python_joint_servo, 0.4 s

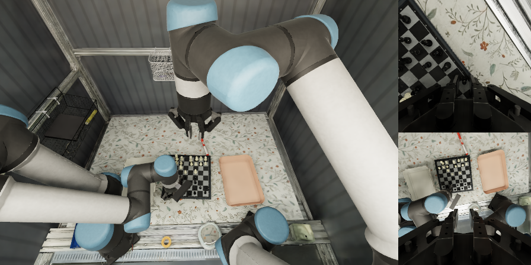R joints -204 -113 85 -62 -90 39, 181 -49 505, 0 0 -100, -17 -98 0, 22. L joints -211 -103 151 -138 -90 49, 176 61 51, 0 0 -100, -77 64 0, 20. Camera -117 -55 876, 63 -1 -78, -2 -100 -1
right.servo_j([-3.558, -1.966, 1.475, -1.081, -1.566, 0.678])
right.gripper.move(0.022)
left.servo_j([-3.687, -1.795, 2.632, -2.409, -1.569, 0.858])
left.gripper.move(0.020)

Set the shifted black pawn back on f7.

left.servo_j([-3.659, -1.850, 2.567, -2.286, -1.569, 0.950])
left.gripper.move(0.000)
